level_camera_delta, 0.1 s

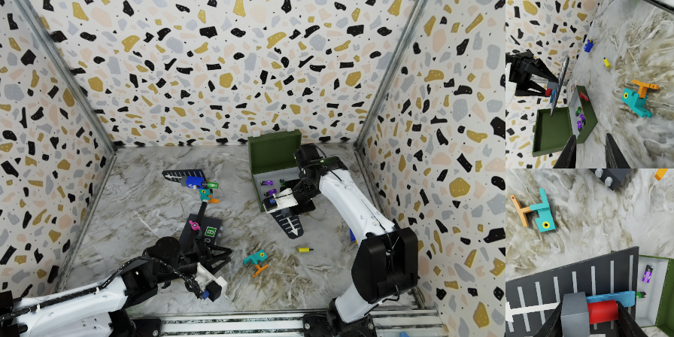R 105 700 426, -37 92 10, -35 -24 90, 47. L -74 719 279, 88 34 34, -18 89 -42, 24. Camera 884, 0 77 64, 100 0 0

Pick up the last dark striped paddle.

R465504463493484503490 L495494491516511503499
